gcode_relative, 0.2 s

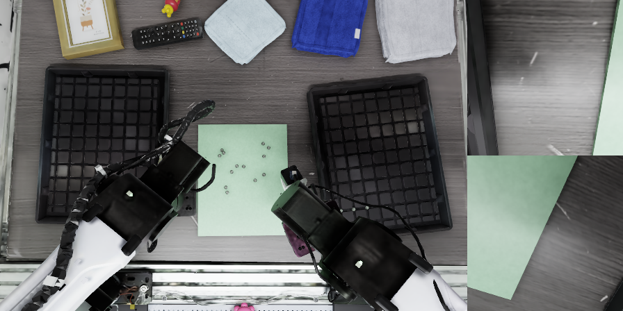R 164 -124 80, -1 -1 -100, 41 -91 0, 7. L 213 140 65, -2 1 -100, 2 -100 -1, 20. Camera 259 27 609, 7 -1 -100, 1 -100 1

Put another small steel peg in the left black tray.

T1 G91 G1 X6.2 Y-52.0 Z0.6 A0.3 B0.0 C-4.5 S0.0
T2 G91 G1 X-0.6 Y-50.2 Z-1.1 A0.0 B-0.3 C3.2 S20.3
